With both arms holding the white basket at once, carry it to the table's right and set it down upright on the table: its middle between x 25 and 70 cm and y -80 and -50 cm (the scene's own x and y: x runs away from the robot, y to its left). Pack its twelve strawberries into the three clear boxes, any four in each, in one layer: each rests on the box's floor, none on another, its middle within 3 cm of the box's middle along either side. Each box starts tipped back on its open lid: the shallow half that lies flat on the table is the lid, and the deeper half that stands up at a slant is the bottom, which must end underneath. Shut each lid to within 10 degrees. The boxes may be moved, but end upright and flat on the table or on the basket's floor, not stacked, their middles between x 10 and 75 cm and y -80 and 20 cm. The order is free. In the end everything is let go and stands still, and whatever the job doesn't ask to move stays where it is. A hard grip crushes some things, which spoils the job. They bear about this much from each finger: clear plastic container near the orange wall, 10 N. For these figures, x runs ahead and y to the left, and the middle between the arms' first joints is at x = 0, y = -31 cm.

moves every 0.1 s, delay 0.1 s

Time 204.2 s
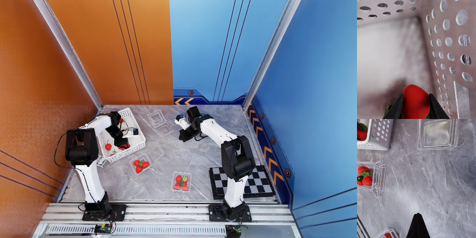C550 R499694374446583512570536562000 L415710374528596490528482406033

L496425487
L506443478500491499500
L512460476501483498500
L517476475501476498500
L522485478502473497500
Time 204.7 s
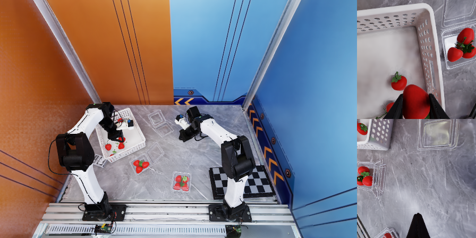C550 R499694374446583512570536562000 L416693368529595493538481409033

L525489485505472498500
L524489490508470498500
L523489494509469498500
L522489496510469497500
L522491496510468497500
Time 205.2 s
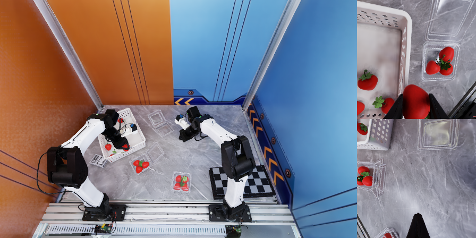C550 R499694374446583512570536562000 L426693357531595502563481425033

L523492495510468497500
L523494495510468498500
L522495496510467499500
L518500500510466499500
L514503503511465499500
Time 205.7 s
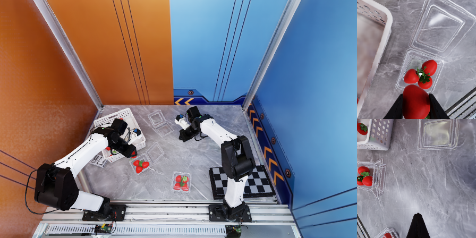C550 R499694374446583512570536562000 L438695347530595514583482447033

L506499510511472499500
L502500515510479499500
L500500519511485499500
L499504516510490499500
L499503514509493500500
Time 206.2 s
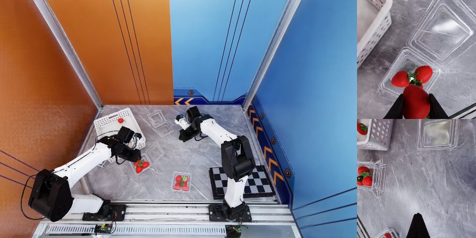C550 R499694374446583512570536562000 L441701345526594521592482465033

L500499515509494500500
L501498515510495500500
L501499514509495500500
L500501512508496500500
L500499513508496500500
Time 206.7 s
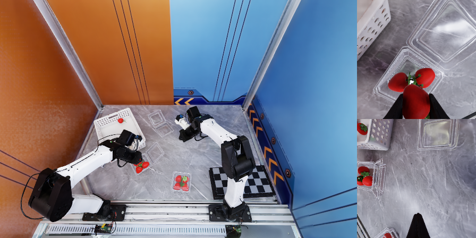C550 R499694374446583512570536562000 L442705345526594522593482467033

L499497514508496501500
L499495513508496501500
L498494513507496501500
L498494513507496501500
L498494512507497501500
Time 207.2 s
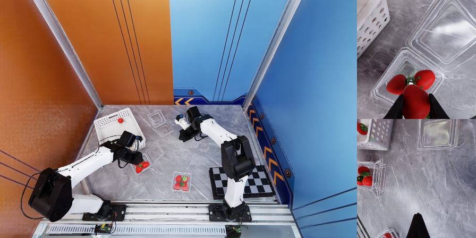C550 R499694374446583512570536562000 L442706345526594524593482467033

L497494512507497501500
L498495510506497501500
L499495507504498500500
L499496505503499500500
L500496502
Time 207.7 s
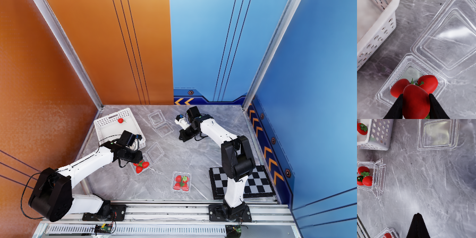C550 R499694374446583512570536562000 L442705348524593529594485469033

L500497501
L500498500
hold
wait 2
R493506497500497499500 L502509505
R485511495500495499500 L503519510
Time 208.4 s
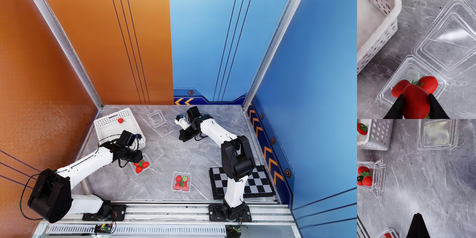C550 R499694374446583512570536562000 L442704349525592530594485469033

R475519492499492499500 L504528513
R466526489499489498500 L505533514
R473521493500491499500 L504523511
R473518495502491499500 L504517510
R472515497503491500500 L502515507
